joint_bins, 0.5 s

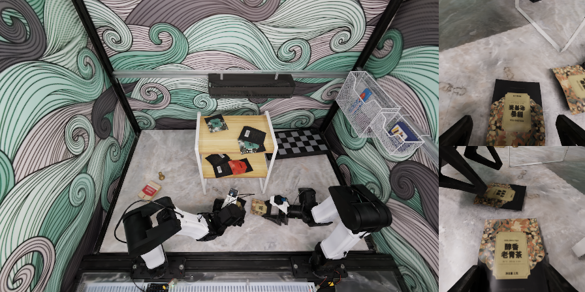R joints 4 99 13 32 -57 -49, 226 -146 15, 26 86 -44, 96 -28 2, 67. L joints -63 95 31 21 -29 -26, 233 13 44, 71 -37 -60, -44 -90 2, 92. Camera -131 74 890, 64 0 -76, 0 -100 0

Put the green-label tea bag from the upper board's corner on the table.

128 113 130 109 128 127 255 128 127 130 123 128 127 255
